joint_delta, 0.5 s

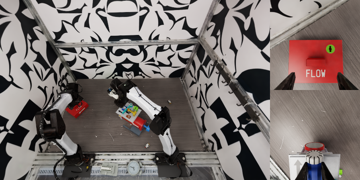R joints 46 119 127 -82 -2 -11, 307 26 211, 16 24 -96, 84 -55 0, 20. L joints 8 101 75 -42 -22 -44, 385 420 108, 27 41 -87, 84 -54 0, 71. Camera -133 -87 921, 62 1 -78, 0 -100 -2

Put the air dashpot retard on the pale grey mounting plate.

R499497477515499498480 L500500500500500500501
